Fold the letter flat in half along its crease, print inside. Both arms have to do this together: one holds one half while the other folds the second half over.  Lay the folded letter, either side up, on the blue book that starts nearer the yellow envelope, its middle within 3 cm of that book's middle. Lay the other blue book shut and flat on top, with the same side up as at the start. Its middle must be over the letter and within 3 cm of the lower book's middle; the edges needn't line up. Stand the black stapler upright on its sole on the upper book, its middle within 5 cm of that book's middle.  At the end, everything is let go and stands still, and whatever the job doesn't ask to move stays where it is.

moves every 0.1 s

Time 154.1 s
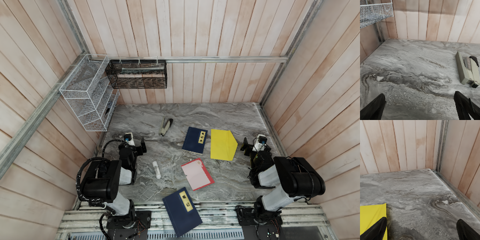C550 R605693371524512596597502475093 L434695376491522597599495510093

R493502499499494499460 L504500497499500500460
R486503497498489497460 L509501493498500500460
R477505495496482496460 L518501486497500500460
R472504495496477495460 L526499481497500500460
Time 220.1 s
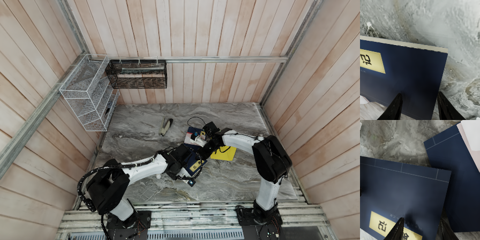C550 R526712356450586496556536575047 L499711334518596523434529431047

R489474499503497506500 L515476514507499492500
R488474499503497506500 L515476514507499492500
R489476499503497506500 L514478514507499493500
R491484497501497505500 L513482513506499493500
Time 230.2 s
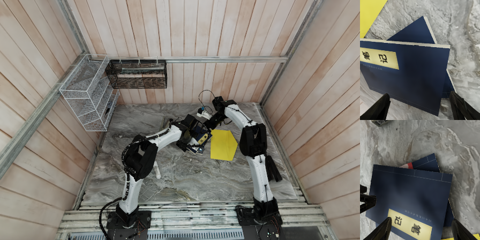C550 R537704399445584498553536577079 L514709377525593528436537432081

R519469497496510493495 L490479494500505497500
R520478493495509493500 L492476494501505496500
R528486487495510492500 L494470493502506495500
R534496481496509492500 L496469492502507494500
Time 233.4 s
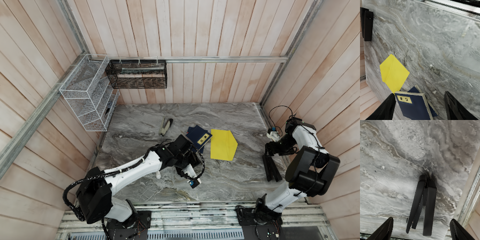C550 R625698349495600504600505508076 L519686328559581509426558465066

R511510488495500498500 L508485486501504493500
R509510489495499498500 L507486487500504494500
R508509490495499498500 L506486489500504494500
R508509489495499498500 L507486488500504494500
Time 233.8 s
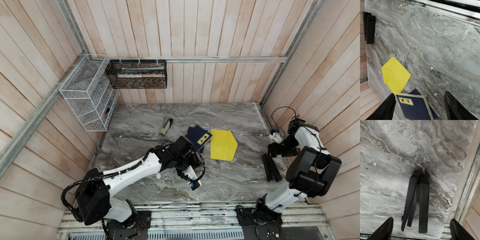C550 R628698348497600503600503506076 L519685326560580508426559467066

R508509489495500499500 L507486487500504494500
R508509489495500499500 L507486486500504494500
R505509491496499499500 L506486489500504494500
R503509492496498499500 L505487491500503494500
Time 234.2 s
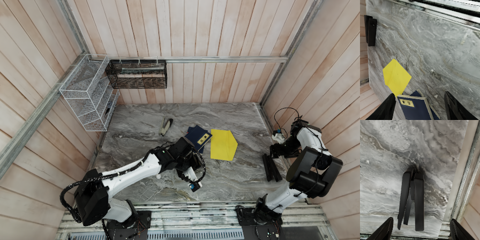C550 R631698346499600503600501504076 L520685324560579507426559467066

R500509494496498500500 L505487492500503494500
R500509494496498500500 L505487492500503494500
R500509495496498500500 L505487493501503494500
R500509494496498500500 L505487493501503494500
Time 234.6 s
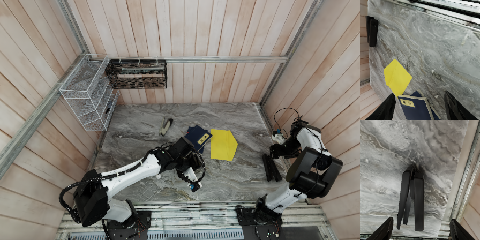C550 R631699346499600502600501505076 L520684323562578507427561468066

R500508495496498500500 L504489494500503495500
R500507497497499500500 L504493496500502497500
R500505498 L502498498
R500505499
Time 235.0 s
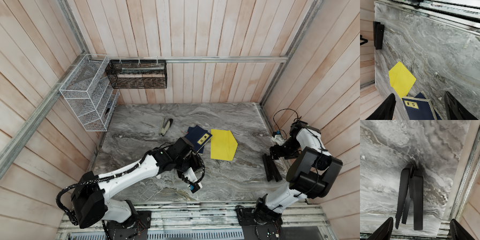C550 R631699345500600501600500506076 L521682322565576506429563469066

R499504500
R499504500
R499502500
hold
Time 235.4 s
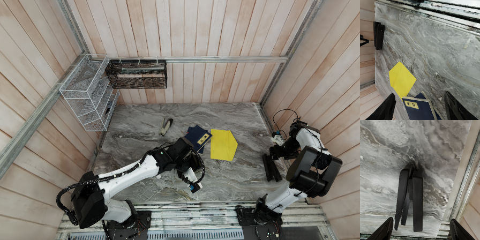C550 R631700345500600500600500506076 L521682322565576506429563470066

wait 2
R495504504
R489507508
R486513510500500501500
R482516513
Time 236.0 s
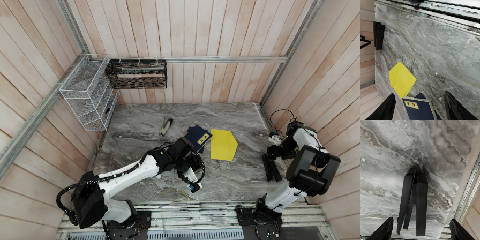C550 R629703346499600499600501507076 L521682322565576506429563470066

R487518510
R493519509
R497519506
R499518506
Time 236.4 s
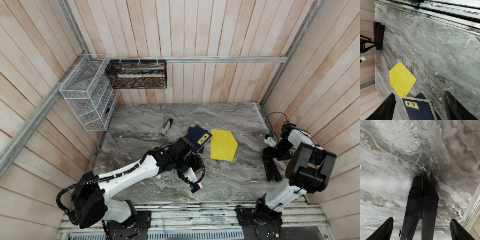C550 R626709347499600498600502507076 L521682322565576506429563470066

R499512506
R499511507
R499510506
R498511504
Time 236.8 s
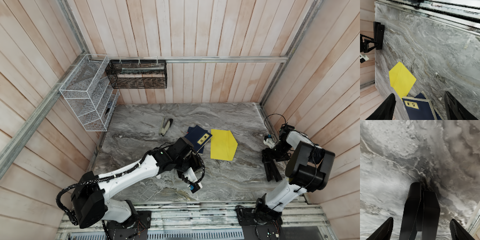C550 R627713348499600499600501507076 L521682322565576506429563470066

R498509504
R498508504
R498508505
R498509503
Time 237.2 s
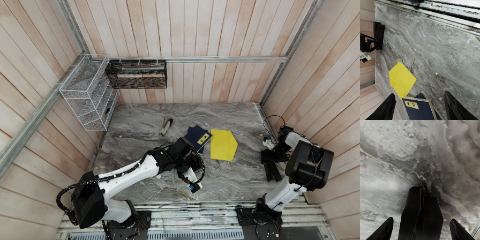C550 R627716348499600499600501507076 L521682322565576506429563470066

R498508503
R498505503
R498502504
R498500504
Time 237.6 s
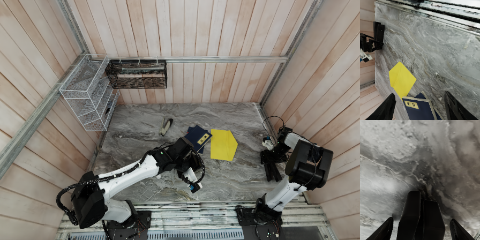C550 R627717348499600499600501507076 L521682322565576506429563470066

R497500503
R497500502
R497500502
R497500502
R497500502
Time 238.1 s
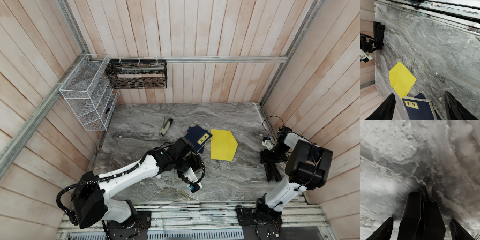C550 R627717348499600500600501506076 L521682322565576506429563470066

R498500501
hold
hold
hold
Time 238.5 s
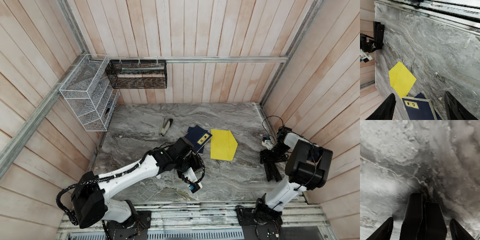C550 R626717348499600500600501506076 L521682322565576506429563470066

R500500500500499500494
R500500500500499500494
R500500500500499500488
R500500500500499500488
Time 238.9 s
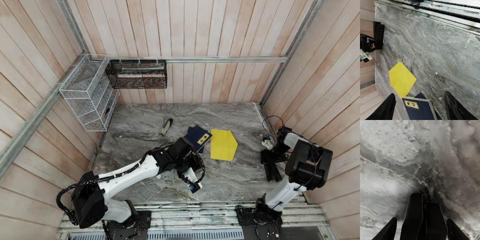C550 R626717348499600500600501506064 L521682322565576506429563470066

R500500500500499500488
R500500500500499500488
R500500500500499500488
R500500500500499500488
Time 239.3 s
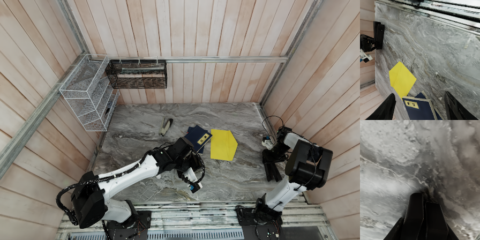C550 R626717348499600500600501506048 L521682322565576506429563470066

R500500500500500500488
R500500500500500500488
R500500500499500500488
R501500499499500499488
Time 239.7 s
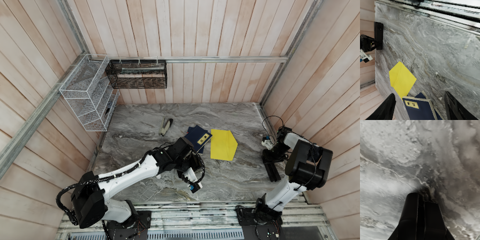C550 R626717349498600500600502507040 L521682322565576506429563470066

R501500499499500499489
R501500499499500499494
R501500499499500499494
R501491500499500499494
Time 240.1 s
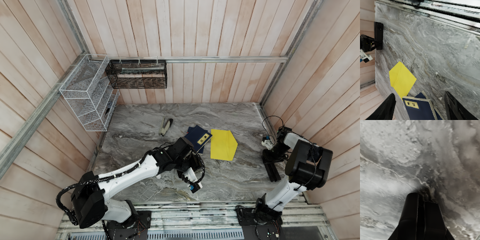C550 R626717349498600500600502507040 L521682322565576506429563470066

R501483500499500499504
R496470500499500501500
R492458501
R479460501501499504500
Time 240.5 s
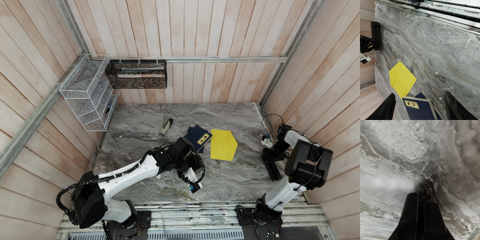C550 R625714348497600497600503508040 L521682322565576506429563470066

R466466499500498508500
R458472496500498511500
R454477497500499513500
R453477498500500513500
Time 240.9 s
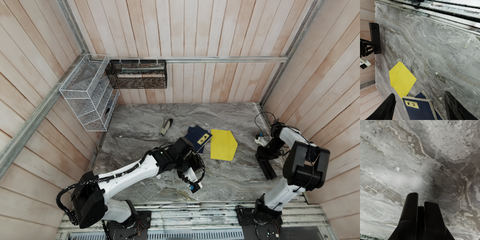C550 R614709348490599493598511513040 L521682322565576506429563470066

R451477499501500514500
R464479499501501511500
R464479499501502512500
R461478499501502512500
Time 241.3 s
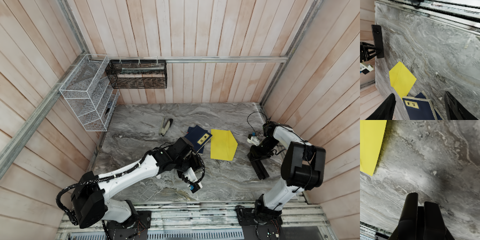C550 R601708347480597489596522516040 L521682322565576506429563470066

R452477500501500514500
R461478500502501512500
R461478500501501513500
R460478500501502514500
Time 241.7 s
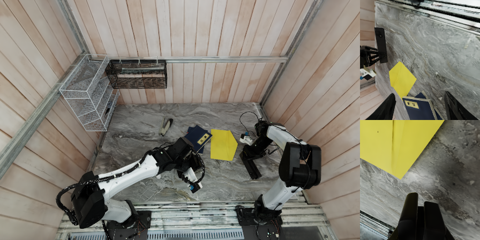C550 R591706347472595487594530519040 L521682322565576506429563470066

R451477499500500515500
R461478500500501513500
R460478500500502514500 L501500501500500500494
R459478500499502515500 L502501502500500500494
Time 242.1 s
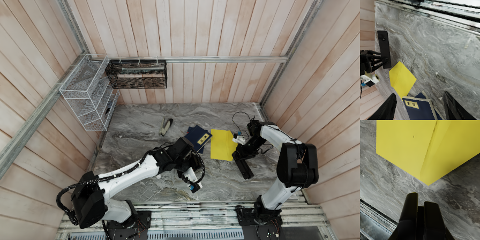C550 R578705346464592484589539522040 L521682322565576506429563470062

R450478499498501517500 L503501503
R459479501499501515500 L502501503
R459480501498502515500 L504501504
R457481502498502516500 L506501506
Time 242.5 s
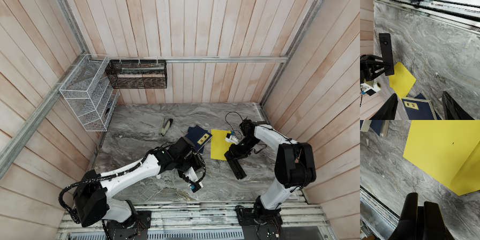C550 R567702345456588481585548524040 L522683323564577506428562469060

R449481502497500518500 L507501508
R459482503498501516500 L506500507
R458481505498502516500 L507499509
R455480505498502517500 L509499510
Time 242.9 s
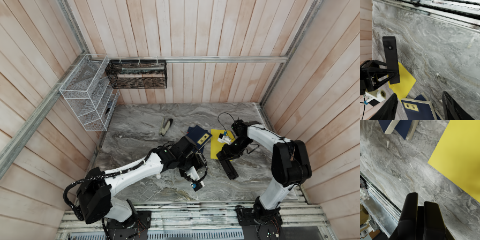C550 R556701344449583477579556525040 L524684324563577505427561469060

R448479504497500518500 L511500512
R457480504498501517500 L509500510
R461480505498502516500 L507500509
R465479505498503516500 L505499508
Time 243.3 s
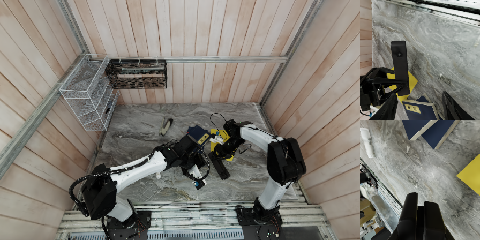C550 R545701344442577474573563526040 L526685326563577505427561469060

R464480504498502515500 L505498509
R466480504498501515500 L505498508
R470479506498501514500 L505498507
R475479506498502513500 L504498506
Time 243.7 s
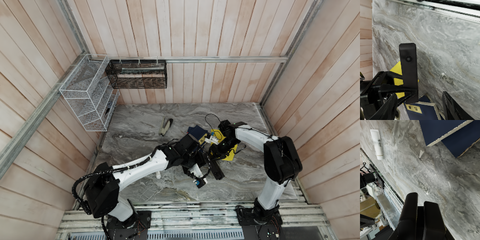C550 R538700344438573471569568525040 L527685327563577505427562469060

R478479506499502512500 L504498505
R479479504499502512500 L503498505
R479480504499501512500 L503498505
R479480504499501512500 L503498505
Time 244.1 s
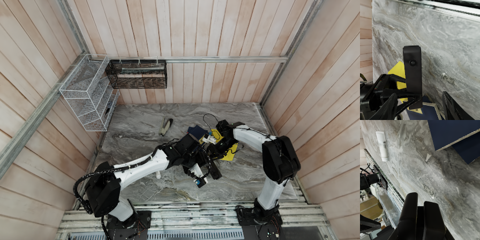C550 R535700344436571471567570525040 L528685328563577505427562469060

R480480505499501512500 L504498505
R482480505499501511500 L503498505
R485480505499502510500 L503498505
R487480505499502510500 L502497504
